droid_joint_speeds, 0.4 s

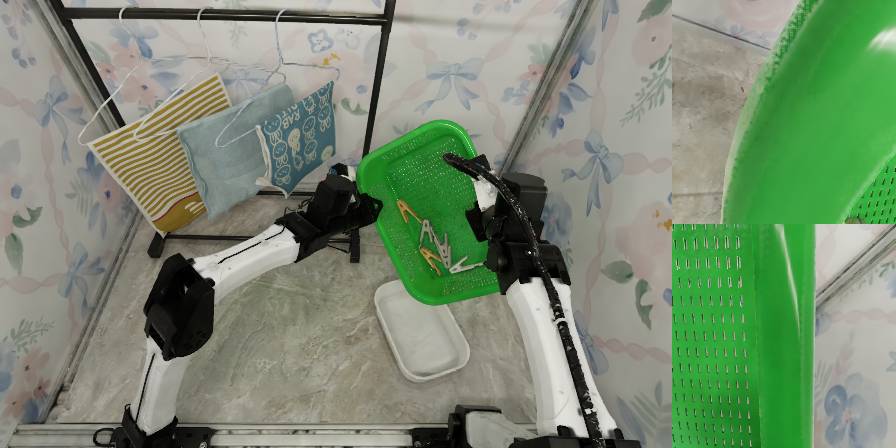R joints -3 67 72 -30 12 -32, 372 -358 348, 87 -25 -42, 3 -83 55, 17. L joints -44 122 105 -5 1 -50, 458 -141 235, 65 -66 -39, -24 -65 72, 17. Camera -127 -46 882, 63 0 -77, 0 -100 1

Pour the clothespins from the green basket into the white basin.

[0.01, 0.01, 0.02, -0.02, 0.01, 0.01, 1.00, 0.00, 0.01, 0.02, -0.02, -0.01, -0.01, 1.00]
